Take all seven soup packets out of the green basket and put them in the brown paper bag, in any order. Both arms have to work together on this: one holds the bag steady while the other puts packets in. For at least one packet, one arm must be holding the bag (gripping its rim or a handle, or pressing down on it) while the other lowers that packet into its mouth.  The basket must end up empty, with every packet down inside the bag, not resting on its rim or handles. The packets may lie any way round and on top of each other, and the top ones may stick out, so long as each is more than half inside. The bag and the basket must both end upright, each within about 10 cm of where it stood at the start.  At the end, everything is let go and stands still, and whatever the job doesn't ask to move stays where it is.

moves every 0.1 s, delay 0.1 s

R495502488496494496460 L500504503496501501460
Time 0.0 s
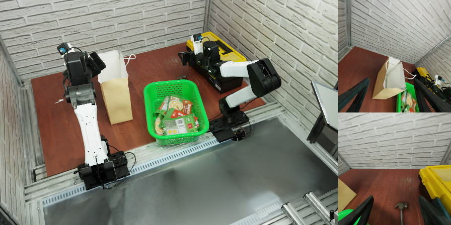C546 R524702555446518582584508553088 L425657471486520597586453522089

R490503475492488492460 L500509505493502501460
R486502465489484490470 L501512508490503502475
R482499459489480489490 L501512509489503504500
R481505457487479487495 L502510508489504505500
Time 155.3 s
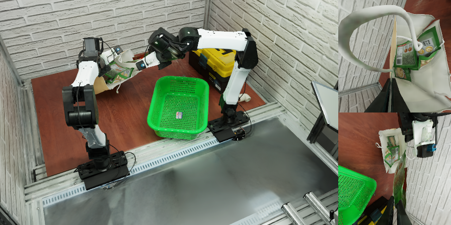C546 R480677504444556560462417541004 L427694520496558581554569453002

R480474503499504519496
R482477501499502517496
R483480500499501514496
R486482499499500512496
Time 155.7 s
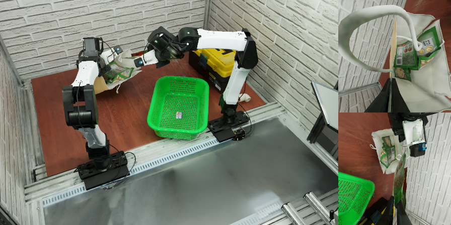C546 R479674505442552563469415542004 L427694520496558581554569453002

R488485499499500510496
R491487499499500508496
R492488499499500508496
R493487499499500508496 L502501500
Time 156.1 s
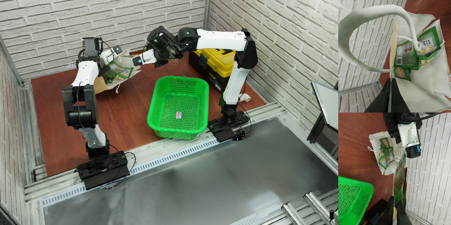C546 R477673505441550563472414542004 L426695520495558581555569453002

R493488499499500507496 L503501500
R493488500499500507496 L503501500
R494488500499500507496 L504501500
R494488499499500507496 L504501500
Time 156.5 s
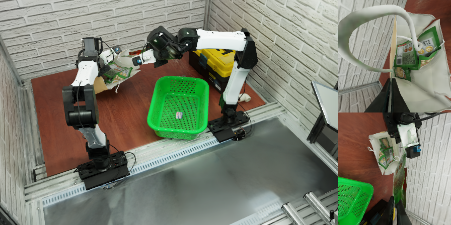C546 R477673505440550563472414542004 L425695520495558581555570454002

R495489500499500506496 L505501500
R495489500499500506496 L505501500
R496490500499500506496 L504501500
R496490500500500505496 L504501500
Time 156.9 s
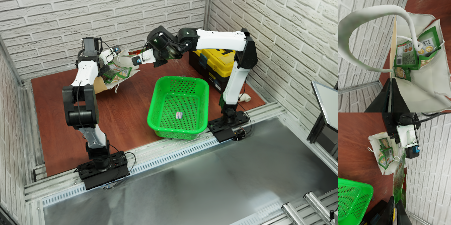C546 R476673505440550563473414542004 L425694520494558581555570454002

R497491500500500505496 L504501500
R497492500500500504496 L504500500
R498492500499500504496 L504500500
R498492500499500504496 L504501500
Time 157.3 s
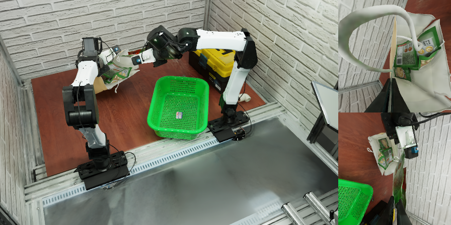C546 R476672505439549562473413542004 L424694520493558581555570454002

R502502496497498499496 L504501500
R506510493496497494496 L504501500
R508516491495496491496 L504501500
R509517492496497491496 L504501500
R513525493497498487496 L504501500
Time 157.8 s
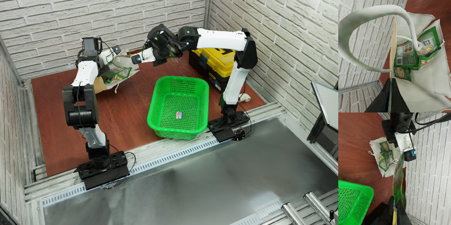C546 R475671503436550559474414544004 L425694520493558581555570454002

R517533496498499483496 L504501500
R519536496498498480496 L504501500
R521539496499498478496 L503501500
R523544497500498476496 L503501500
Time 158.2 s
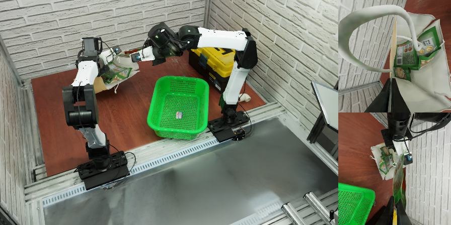C546 R474669501433549555476415547004 L425694520494558581554570453002

R525548497500498473496 L502501500
R527551496500497471496 L502501500
R527552496500497470496 L502501500
R527553497501497470496
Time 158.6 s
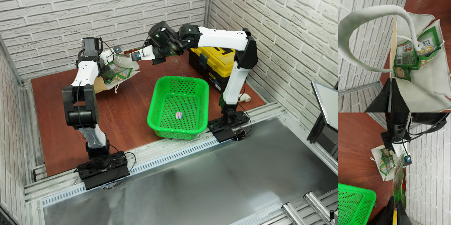C546 R474669501433550554477416549004 L425695520494558581553570453002

R526553497502497471496
R526553497502497471496
R526553497502497471496
R526553498502497471496
